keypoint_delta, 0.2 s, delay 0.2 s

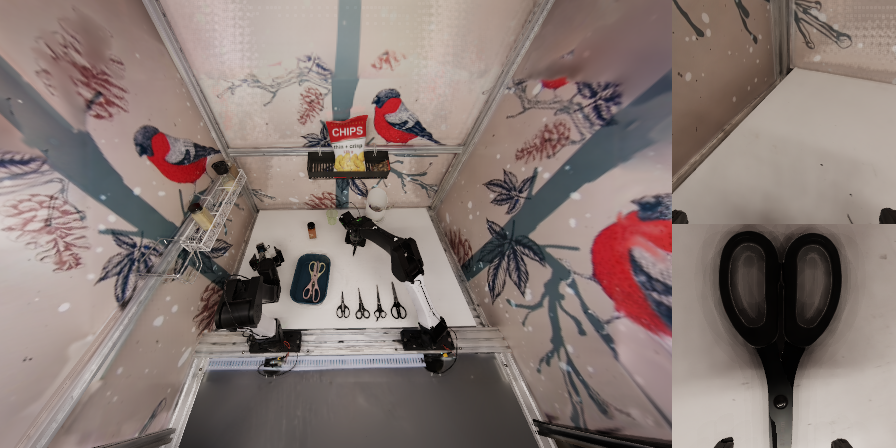R 103 842 571, 10 94 33, 97 -2 -25, 42. L -343 777 470, -44 20 88, 90 3 44, 86. Camera 894, 0 77 64, 100 1 0

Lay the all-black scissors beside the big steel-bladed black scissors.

R500506503496499502505498500 L500500500
